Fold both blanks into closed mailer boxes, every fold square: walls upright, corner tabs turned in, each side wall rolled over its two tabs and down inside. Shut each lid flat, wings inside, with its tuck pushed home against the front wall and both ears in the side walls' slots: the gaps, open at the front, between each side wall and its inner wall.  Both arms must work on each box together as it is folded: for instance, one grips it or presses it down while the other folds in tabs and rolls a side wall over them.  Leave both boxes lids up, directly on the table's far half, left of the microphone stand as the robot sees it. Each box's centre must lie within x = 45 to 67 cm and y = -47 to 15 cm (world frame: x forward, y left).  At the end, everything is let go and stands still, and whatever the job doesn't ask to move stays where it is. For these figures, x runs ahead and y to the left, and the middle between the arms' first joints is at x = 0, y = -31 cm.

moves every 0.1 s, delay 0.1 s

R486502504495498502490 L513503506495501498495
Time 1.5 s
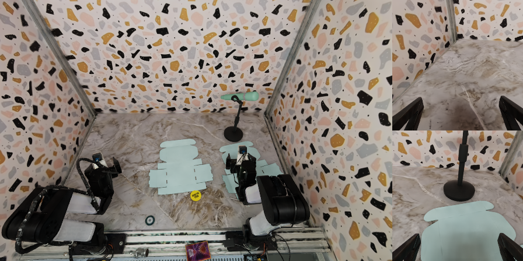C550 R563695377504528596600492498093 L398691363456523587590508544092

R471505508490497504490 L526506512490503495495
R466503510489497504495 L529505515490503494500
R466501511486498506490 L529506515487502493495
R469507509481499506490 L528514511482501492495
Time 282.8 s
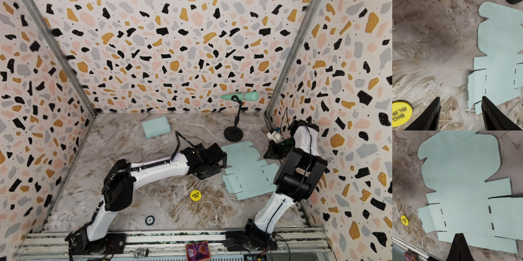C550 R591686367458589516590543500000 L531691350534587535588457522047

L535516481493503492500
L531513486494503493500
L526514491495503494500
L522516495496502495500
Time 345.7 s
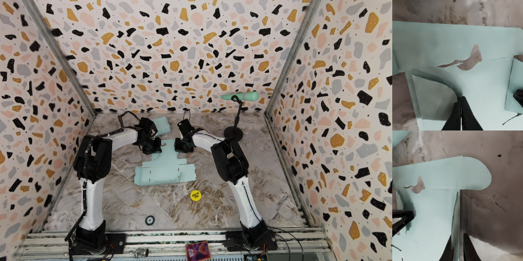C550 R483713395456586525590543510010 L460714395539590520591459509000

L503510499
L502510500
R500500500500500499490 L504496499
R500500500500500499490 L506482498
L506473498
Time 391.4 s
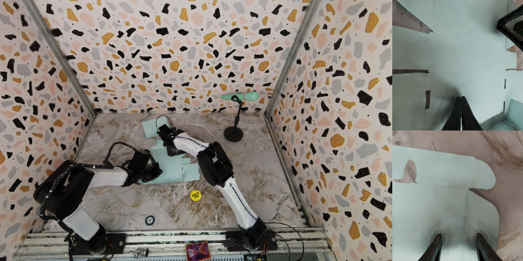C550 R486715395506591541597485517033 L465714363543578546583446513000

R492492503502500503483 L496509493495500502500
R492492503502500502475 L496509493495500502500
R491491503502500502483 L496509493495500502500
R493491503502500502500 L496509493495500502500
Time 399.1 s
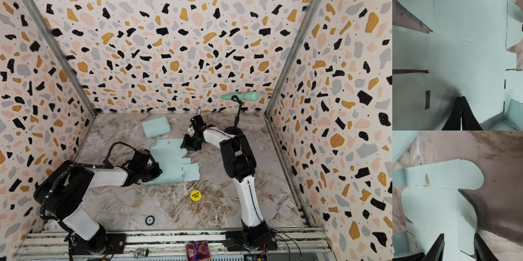C550 R491709396444581518583555506035 L465714363543578546583446513000

R491519498497499499500 L496509493496500502500
R494519499497499499500 L496509493496500502500
R497519499497499499500 L496509493495500502500
R499519498497500499500 L496509493495500502500
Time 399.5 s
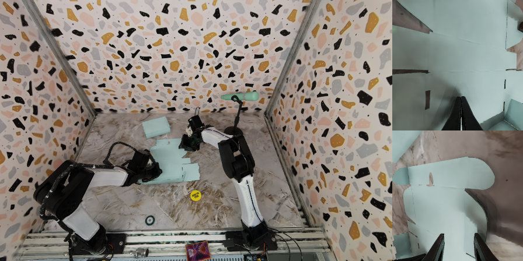C550 R489709396444581517583556507035 L465714363543578546583446513000

R499519498497500499500 L496509493495500502500
R499520498497499499500 L496509493495500502500
R500518498497499499500 L496509493496500502500
R499511498 L496509493496500502500
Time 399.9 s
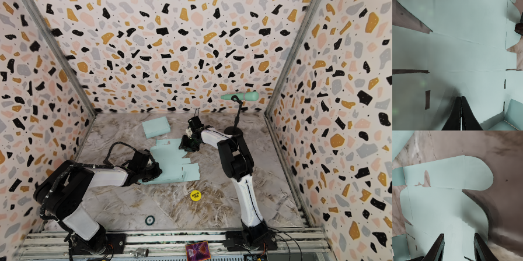C550 R489713396445582516583555505035 L465714363543578546583446513000

R499505499 L496509493495500502500
R500505498 L496509493495500502500
R500505498 L496509493495500502500
R500505498 L496509493496500502500
R500505498 L496509493495500502500
R500505498 L496509493495500502500
R501505498 L496509492495500502500
R501505498 L496509492495500502500
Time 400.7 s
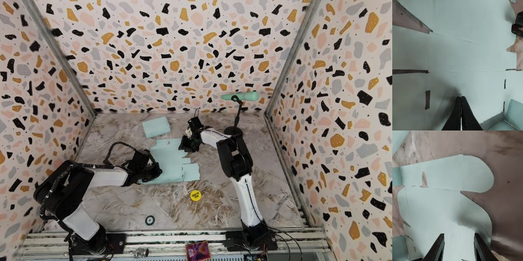C550 R489713396444581516583556506035 L465714363543578546583446513000

R501504498 L496509493495500502500
R501504498 L496509493495500502500
R501489498 L496509493496500502500
R501474497 L496509493496500502500
R501469497 L496509493495500503500
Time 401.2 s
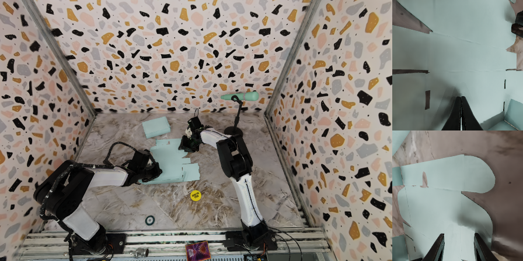C550 R489713396444582515583556506035 L465714363543578546583446513000

R500460488502501496489 L496509492495500503500
R498453480506501494489 L496509493496500502500
R494455471509502492486 L496509493496500502500
R492455467511503492492 L496509493496500502500
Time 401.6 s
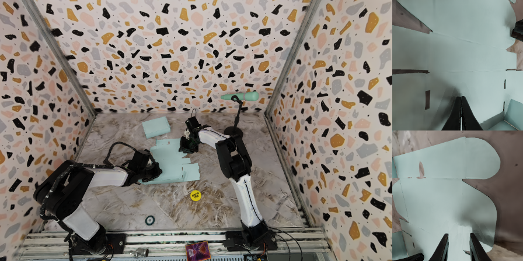C550 R487711389451586512587549507021 L465714363543578546583446513000

R491462470512504493490 L496494492495500503500
R492472477512506494494 L496479492495500503500
R495475488511507496500 L496476492496500502500
R494475489511507496500 L494469504497501503514
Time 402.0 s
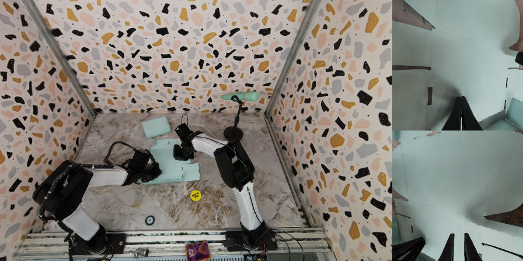C550 R483711376460591514592538510011 L463713360541582541585450516000

R492472487513507497500 L494462520500502503506
R491470485514507497489 L492462537502504505506
R490470485514506497489 L486470544501505507500
R493468496512507499500 L487484531499505508500
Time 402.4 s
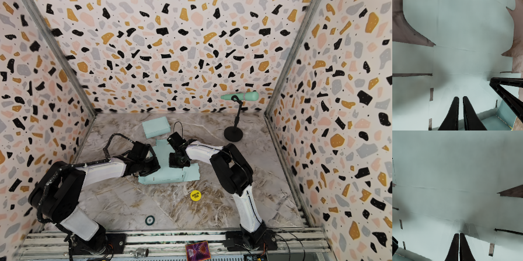C550 R480713367469593519595529512000 L461705369536584540587454516008

R499470506510507502500 L486488527497506509506
R503472511509507504500 L486483528497507510506
R505472513508506505500 L489480527500506508500
R503480510507506505500 L486478532500506509506
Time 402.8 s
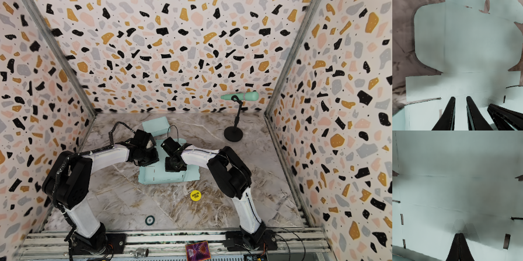C550 R478714365472593522596526513000 L458704379530589534592463514013

R501486509507505505500 L483480531498507511506
R501490508507505505500 L485482537498505512507
R500492507507504505500 L485485536499504513500
R501496507506504504500 L488490529499503514505
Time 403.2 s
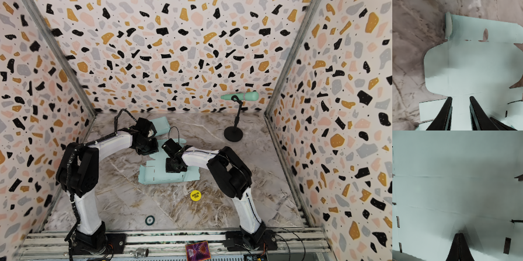C550 R478715366470592525595528512000 L455702390522593530596474511022

R503500507505505503500 L491492528500502514500
R505505506504505502500 L491492528500502514506
R507510504502505501500 L491490528501501514500
R509511502501504499500 L493487520502501510500
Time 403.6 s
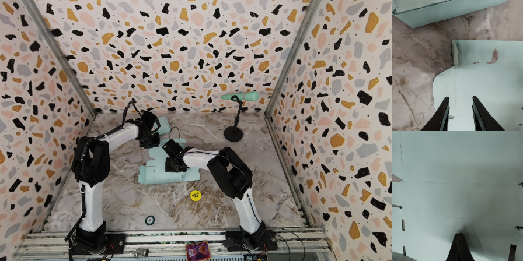C550 R477715367466590528594532513000 L453704399509596528599487511029

R510511500500504498500 L494487515501501510500
R511511499500504497500 L494487513501501510500
R512510499499504497500 L496487516502501509500
R513510499499504497500 L495488513502501508507
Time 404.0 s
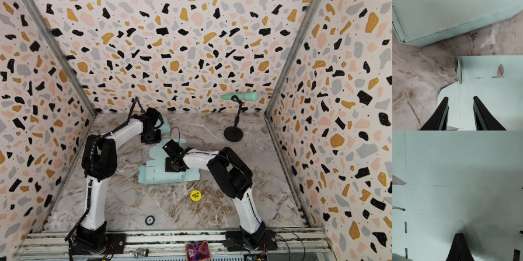C550 R476715368465589529594533513000 L453705404501596528599496510029

R513511499499504497500 L495487511501501507507
R512510498499504497500 L495486511502501507500
R513511497499504496500 L496486512502501506500
R513511497498504496500 L496487510502501506500
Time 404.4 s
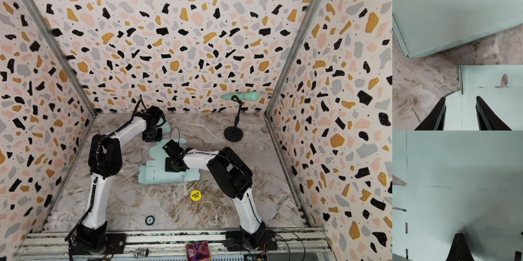C550 R476715368464589530593533513000 L452705407495596527599502510036

R513511497498504496500 L497487509502501505500
R514510498498504496500 L497487506502501504500
R513510497498504496500 L497486504502501502500
R513511497498504496500 L498485503
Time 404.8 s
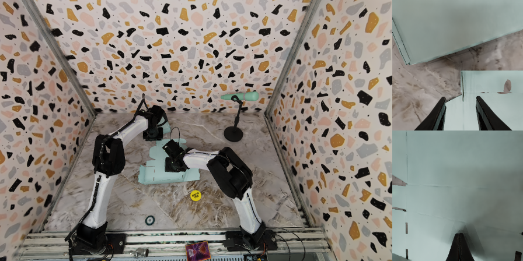C550 R476715368464588530593533513000 L451706409492596526599506510036

R513510497498504496500 L498485504
R513510497498504496500 L499485504503500501500
R513510497498504496500 L499484505503500501500
R513511497498504496500 L499486504503500500500
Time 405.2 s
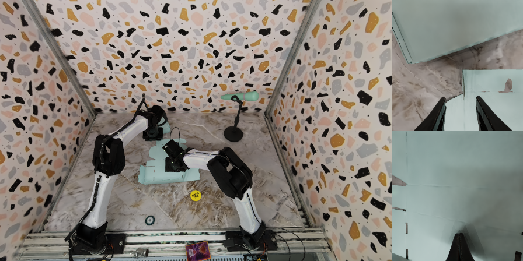C550 R476715368464588530593533513000 L451704409491596527599507509036

R514510498498504496500 L499491502
R514510498498504496500 L499496500
R513510497498504496500 L499496500
R513510497498504496500 L499496500
R513511497498504496500 L499496500
R513511497498504496500 L499496500
R513511497498504496500 L500496500
R513511497498504496500 L500496500
R514511497498504496500 L500496500
R514510497498504496500 L500496500
R514511498498504496500 L500496500
R511511498498504496500 L500506501
R509511498498504496500 L500515502
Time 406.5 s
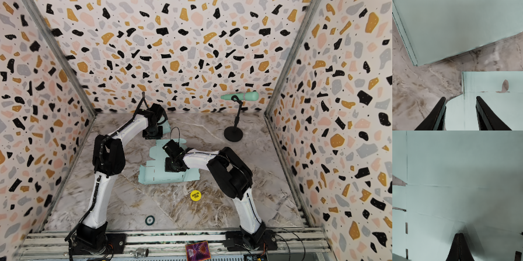C550 R476715368464588530593533513000 L451703409491596528599507509036

R507510498498504496500 L501521504
R506510499498504496500 L502522507502500498500
R506511499498504496500 L503520508503500498500
R507511498498504496500 L503520507502500497500
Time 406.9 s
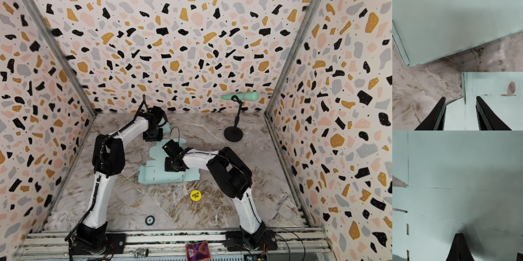C550 R475715369464588530593533513000 L451708409491596528599507509036

R509511497498504496500 L503514507
R509511497498504496500 L503509507
R509511497498503496500 L502509505501500498476
R509511497498503496500 L502510504500500498476
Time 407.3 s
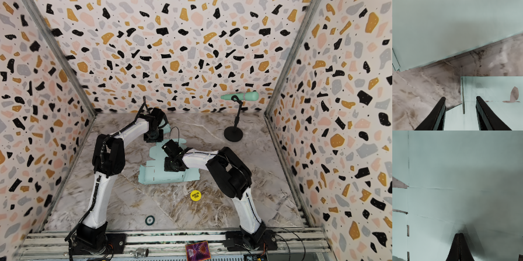C550 R475715369464588531593533513000 L451710410491595529599506509025

R509510497498503496500 L501510503499500498476
R509510497497504496500 L501509502499500499488
R509511497497504496500 L500509501
R509511497497503496500 L500509501
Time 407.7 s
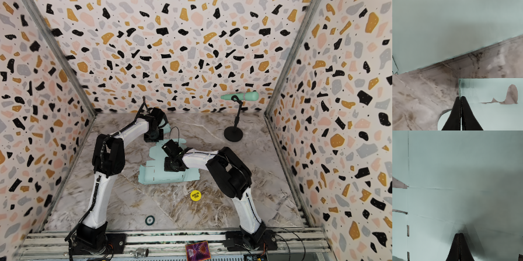C550 R475715369464588531593533513000 L452710410493595530599505509000

R509511496498503496500 L500509501
R510511496498503496500 L500509501
R510511496497503496500 L500508501
R510511496497503496500 L500508501
R510511496497503496500 L500500500501500500500
R510510496497503496500 L500492500503500500500
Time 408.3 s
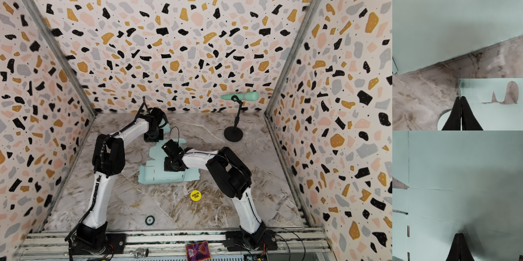C550 R475715369464588531593533513000 L452710411493595530599505509000

R510510496497503496500 L500488499505500500500
R510510496497503496500 L500485499507500501500
R510511496497503496500 L500479498508500501500
R510511496497503496500 L500473497509500502500
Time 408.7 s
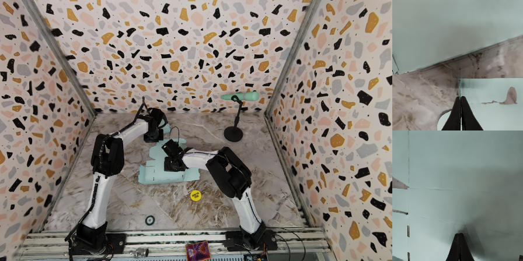C550 R475715369464588531593533513000 L452710411494594532600504509000

R510511496497503496500 L500469496510500502500
R510511496497503496500 L499465496511499503500
R510511496497503496500 L499461494512499503500
R510511496497503496500 L498457493513499503500
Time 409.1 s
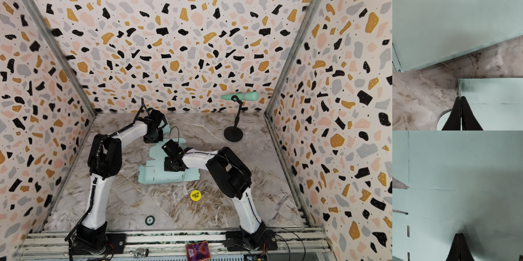C550 R475715369464588531593533513000 L452709410493592538600503509000

R510511496497503496500 L499455492513499503500
R510511496497503496500 L499456491512499503500
R510510496497503496500 L499459490511499503500
R510511496497503496500 L499462490511499502500
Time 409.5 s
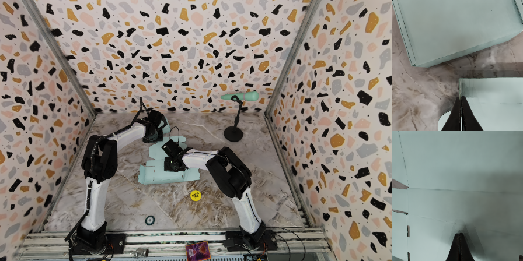C550 R475715369464588531593533513000 L452703409492588546599504510000

R510511496497503496500 L499463489511499502500
R510511496497503496500 L499464489510499502500
R510510496497503496500 L499464488510499502500
R510511496497503496500 L499464488510499502500
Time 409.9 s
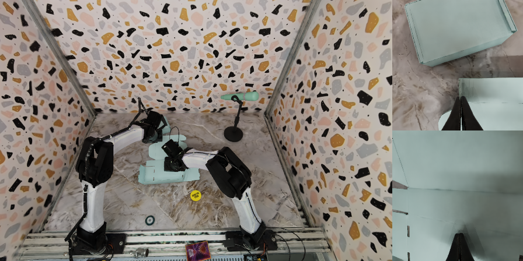C550 R475715369464588531593533513000 L452700407492585552599503510000

R510511496497503496500 L499471489508499502500
R510510496497503496500 L499478491506499502500
R510511496497503496500 L499481493505499502500
R510511496497503496500 L499481493504499502500
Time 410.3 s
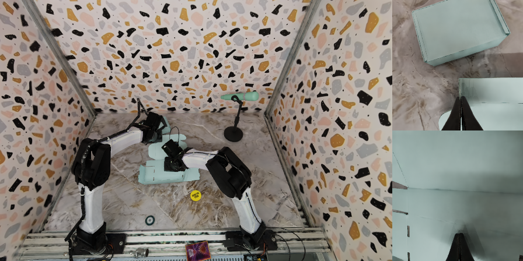C550 R475715369464588531593533513000 L452698406492583556599503510000

R510511496497503496500 L499480493504499502514
R510511496497503496500 L499479493503499501512
R510511496497503496500 L499479493503499501509
R510510496497503496500 L500478494504499501500
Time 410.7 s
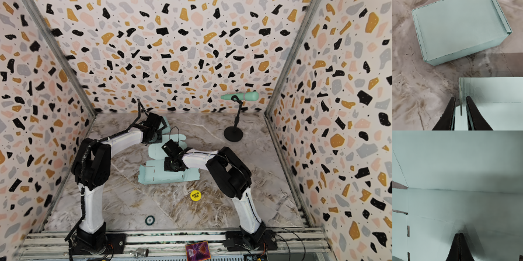C550 R475715369464588531593533513000 L452698406491583555599504510013

R510511496497503496500 L500479495504499501500
R510511496497503496500 L500482497504499500500
R510511496497503496500 L499489499502499500512
R510511496497503496500 L498498500500499500512
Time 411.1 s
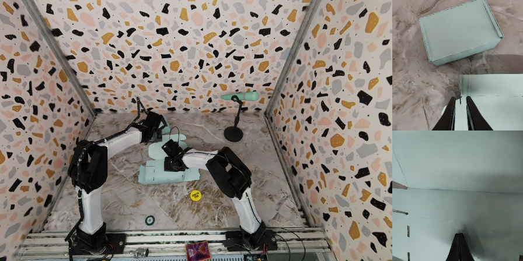C550 R475715369464588531593533513000 L452692405490580559599504511018

R510511496497503496500 L499504500499499500506
R510511496497503496500 L499504500
R510511496497503496500 L500503501
R510511496497503496500 L500503501
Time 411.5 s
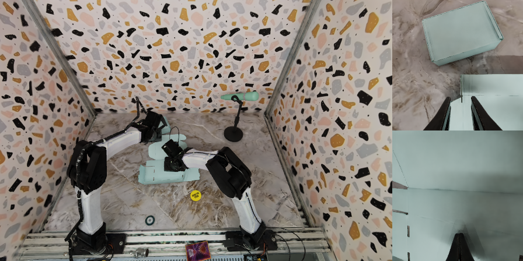C550 R475715369464588531593533513000 L452692404490581558599504511024

R510511496497503496500 L500503501
R510511496497503496500 L500503501
R510511496497503496500 L501489494
R510511496497503496500 L502476488
R510510496497503496500 L501474488
R510511496497503496500 L503465488
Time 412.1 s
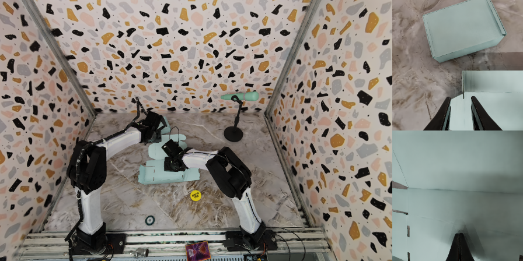C550 R475715369464588531593533513000 L451692402489582555599506511024

R510511496497503496500 L504460489504501499500
R510511496497503496500 L498469493502504493500
R510511496497503496500 L492479497500507488500
R510511496497503496500 L488492497497510483506
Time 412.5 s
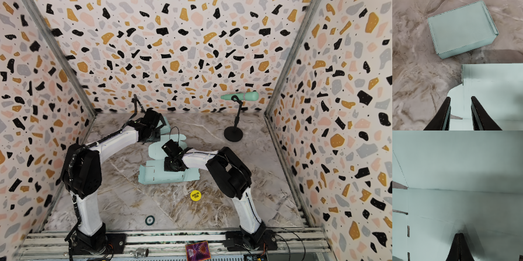C550 R475715369464588531593533513000 L451684399493582557600502510024

R510511496497503496500 L485503496495512481506
R510511496497503496500 L491507495495515480507
R510511496497503496500 L498504495497517478500
R510510496497503496500 L501498496499518477505
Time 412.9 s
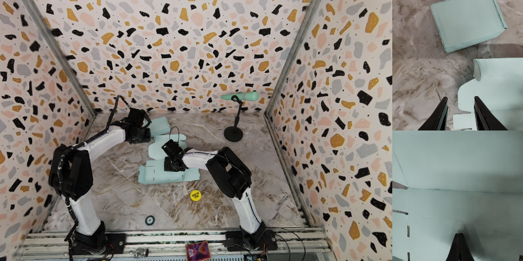C550 R475715369464588531593533513000 L442689397509587549599487505033

R510511496497503496500 L501494497500518477500
R510511496497503496500 L502492497500518477505
R510511496497503496500 L504492496500519476500
R510511496497503496500 L507496494500519477500
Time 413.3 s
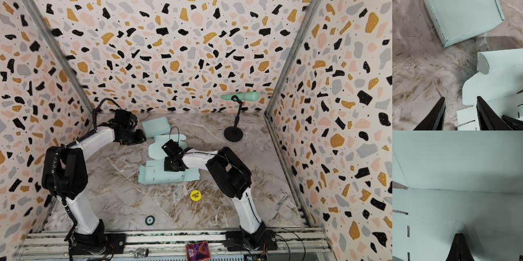C550 R475715369464588531593533513000 L437690396531585544594467497039

R510511496497503496500 L510502492500518479500
R510511496497503496500 L514510490499518480500
R510511496497503496500 L516516489499518480500
R510511496497503496500 L516517491499517480500
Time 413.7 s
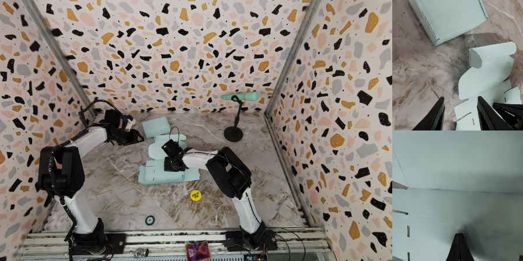C550 R475715369464588531593533513000 L437691394549579538587452486039

R510511496497503496500 L515515492501516480500
R510511496497503496500 L515511493502516480500
R510511496497503496500 L515510493502516480500
R510511496497503496500 L514509493502515480500
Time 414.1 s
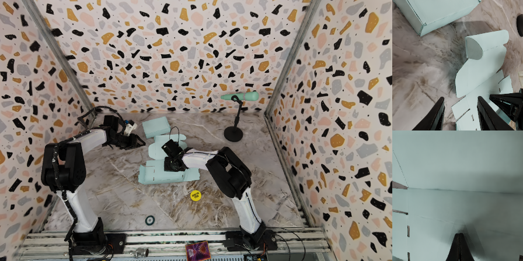C550 R475715369464588531593533513000 L438697392563571530577440479039

R510510496497503496500 L512508493502513482500
R510511496497503496500 L511504494502512483500
R510511496497503496500 L511502494502511484500
R510511496497503496500 L510502495502510484500
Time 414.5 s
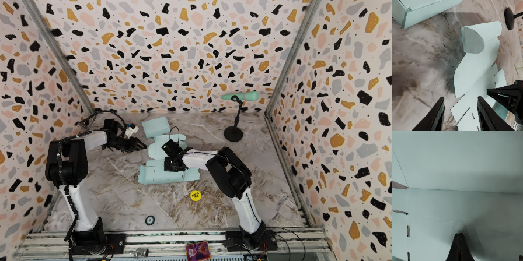C550 R475715369464588531593533513000 L440701391573564524568432473039

R510510496497503496500 L509502495502510484500
R510511496497503496500 L508499496502509485500
R510511496497503496500 L507495498502507488500
R510510496497503496500 L507492499502505490500
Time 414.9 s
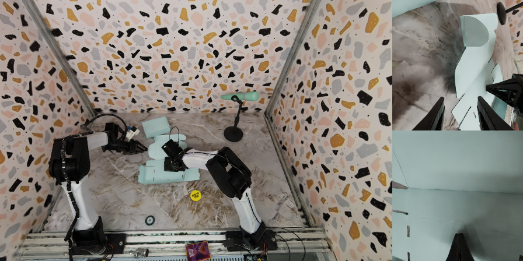C550 R475715369464588531593533513000 L441704389579558519561427469039

R510511496497503496500 L506490499502504491500
R510511496497503496500 L505492500501503492500
R510511496497503496500 L505492500501503492500
R510511496497503496500 L504494500501502493500
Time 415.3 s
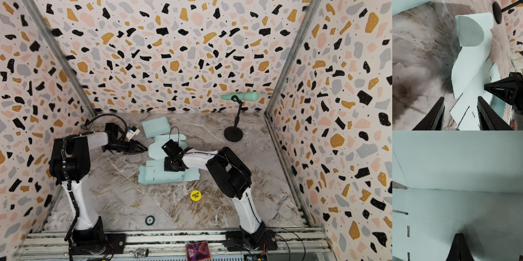C550 R475715369464588531593533513000 L441703390581556519559426467039

R510511496497503496500 L503496498500502494500
R510511496497503496500 L503498498499501496500
R510511496497503496500 L502499499
R510511496497503496500
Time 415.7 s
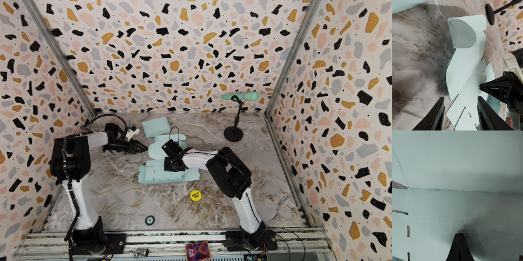C550 R475715369464588531593533513000 L442702389584552517554423466039

R510511496497503496500
R510510496497503496500
R510511496497503496500
R510511496497503496500
R510511496497503496500
R510511496497503496500 L500509505497499504500
R510511496497503496500 L500518509495499507500
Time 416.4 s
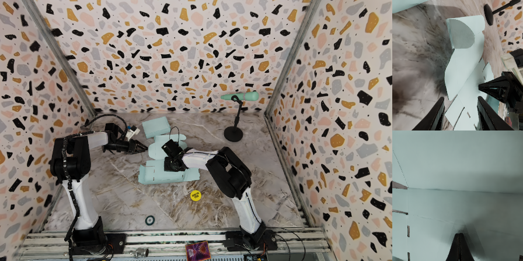C550 R475715369464588531593533513000 L442701389584551517554423466039

R510511496497503496500 L500522510492499509500
R510511496497503496500 L500523506490498512500
R510511496497503496500 L500517500492499510500
R510511496497503496500 L499511497494499508500
